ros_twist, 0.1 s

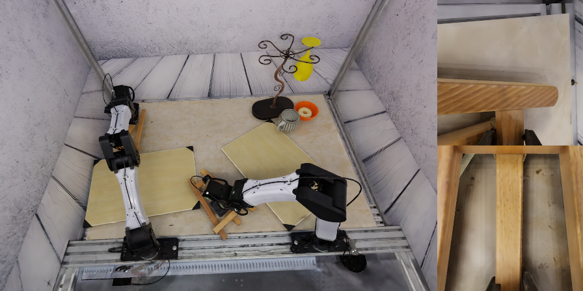R 164 48 14, 29 24 -93, 64 -77 0, 19. L 625 464 35, 53 18 -83, 85 -16 51, 23. Camera -149 44 891, 56 0 -83, -4 -100 -2

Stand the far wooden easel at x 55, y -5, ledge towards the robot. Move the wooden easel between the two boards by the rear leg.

right_twist: {linear: {x: 0.006, y: -0.002, z: 0.115}, angular: {x: 0.03, y: 0.00, z: 0.00}}
right_gripper: {position: 0.000}
left_twist: {linear: {x: 0.015, y: -0.060, z: 0.162}, angular: {x: -0.07, y: -0.27, z: 0.04}}
left_gripper: {position: 0.000}
